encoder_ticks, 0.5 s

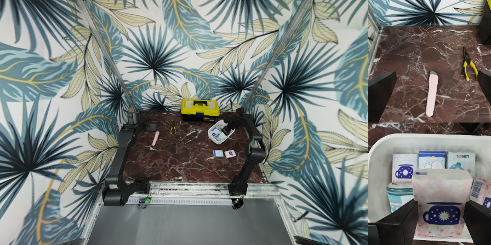R joints -8 114 98 -59 -20 -50, 440 -309 122, 28 30 -91, 70 -71 -2, 43. L joints 0 70 74 -44 1 0, 354 302 285, 76 -2 -64, -1 -100 2, 86. Camera -95 40 891, 61 0 -79, 2 -100 1
1954,3346,3158,1377,1821,1483,43,2048,2844,2892,1546,2061,2043,86

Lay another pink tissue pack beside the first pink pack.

1954,3345,3196,1338,1822,1481,42,2048,2844,2892,1546,2061,2043,86
